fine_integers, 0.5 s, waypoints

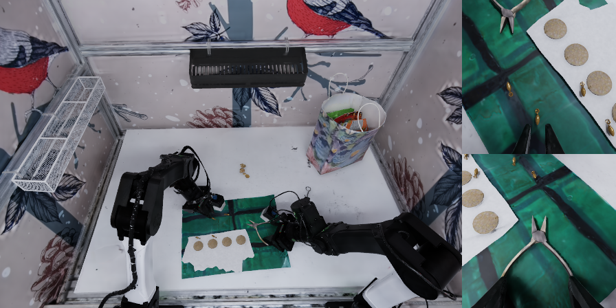R 249 -68 18, 33 63 -70, 88 -48 -1, 64. L 313 138 35, -27 -50 -82, -88 47 0, 16. Camera -123 64 886, 64 0 -77, -2 -100 -1
24909,-6793,1848,-22128,-13104,-9237,6384,31348,13801,3530,13333,-22188,4165,1613

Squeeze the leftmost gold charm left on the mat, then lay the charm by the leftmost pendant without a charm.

24909,-6793,1849,-22131,-13112,-9227,6509,31043,13492,1748,13393,-22068,4114,1692
